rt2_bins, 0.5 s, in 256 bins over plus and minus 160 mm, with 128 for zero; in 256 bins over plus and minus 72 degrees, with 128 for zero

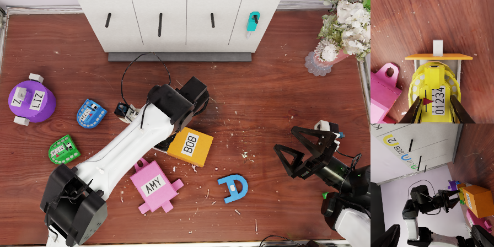R 288 -249 162, 63 78 -3, -25 16 -95, 89. L 333 69 73, 7 25 -97, 93 -37 -3, 33. Camera 159 2 859, 24 -1 -97, -2 -100 1

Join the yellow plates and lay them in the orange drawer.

0 128 128 128 128 128 128 15 128 128 128 128 128 128 255
